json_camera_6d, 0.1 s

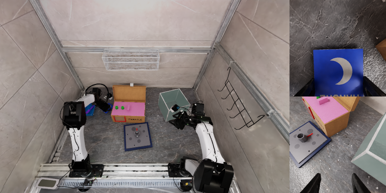R 186 150 798, -62 6 79, 61 -60 52, 50. L -340 99 1068, 23 41 88, 79 45 -42, 71. Camera 905, 1 -65 -76
{"right": {"position": [0.186, 0.150, 0.798], "rotation": [-0.501, -0.800, -0.330, 0.609, -0.597, 0.523], "gripper": 0.050}, "left": {"position": [-0.340, 0.099, 1.068], "rotation": [0.568, -0.794, 0.219, 0.790, 0.450, -0.415], "gripper": 0.071}}

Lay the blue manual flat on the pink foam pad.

{"right": {"position": [0.185, 0.151, 0.798], "rotation": [-0.500, -0.800, -0.330, 0.609, -0.596, 0.523], "gripper": 0.050}, "left": {"position": [-0.346, 0.028, 1.038], "rotation": [0.499, -0.858, 0.122, 0.844, 0.448, -0.296], "gripper": 0.066}}
